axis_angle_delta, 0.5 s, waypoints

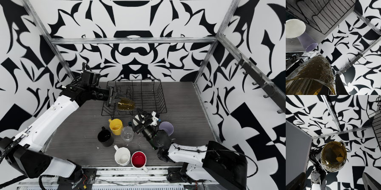R 248 -23 264, 77 59 24, 3 34 -94, 95. L 322 39 309, 18 -86 -48, 72 -21 66, 7. Camera -52 -56 802, 62 -1 -78, -1 -100 1

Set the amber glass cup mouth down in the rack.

right position: 4.8 4.0 1.7; rotation: 0.88 0.35 0.33 2.6
left position: 0.0 0.0 0.3; rotation: -0.40 -0.92 0.01 0.6; gripper: 0.0
